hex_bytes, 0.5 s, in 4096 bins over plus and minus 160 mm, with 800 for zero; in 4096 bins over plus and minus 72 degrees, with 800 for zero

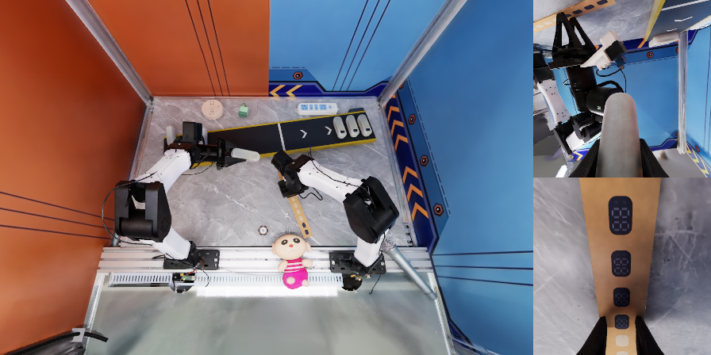R 104 837 259, 0 100 -1, 94 0 34, 26. L -82 673 346, 98 18 3, -1 -15 99, 34. Camera 853, 0 93 36, 100 0 0

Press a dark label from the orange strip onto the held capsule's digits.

7F77FD8077FA7FB807D70800800800800800800D6F
